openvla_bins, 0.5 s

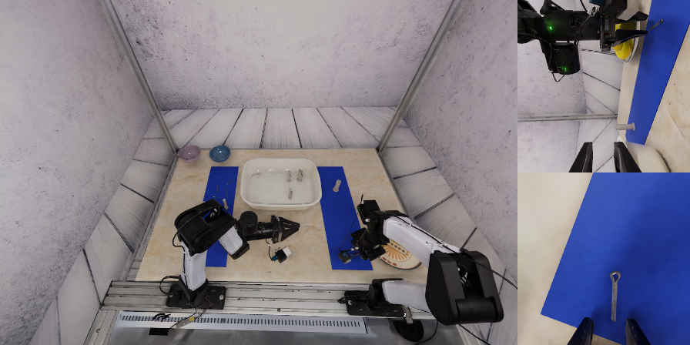R 382 302 819, 4 67 74, -42 -67 62, 24. L 135 201 796, 99 -9 8, 0 66 75, 16. Camera 862, -4 -65 -76

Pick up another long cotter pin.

129 134 136 128 128 128 69 128 128 128 128 128 128 42
